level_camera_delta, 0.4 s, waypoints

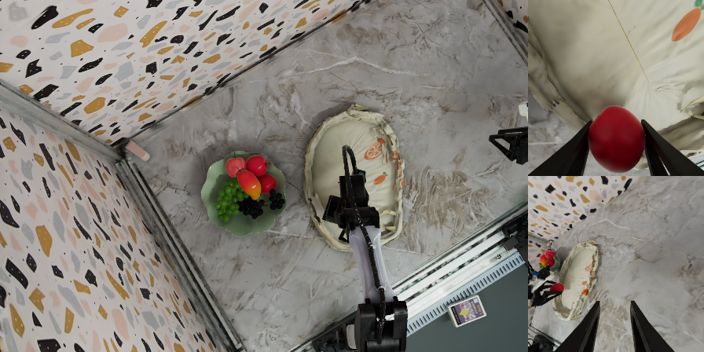R 594 1258 261, -64 64 42, 77 50 40, 38. L 217 1375 81, 0 99 14, 96 4 -27, 60. Camera 1430, 0 99 13, 100 0 0

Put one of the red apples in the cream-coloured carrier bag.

R500500500500500500501 L503517496498499501497
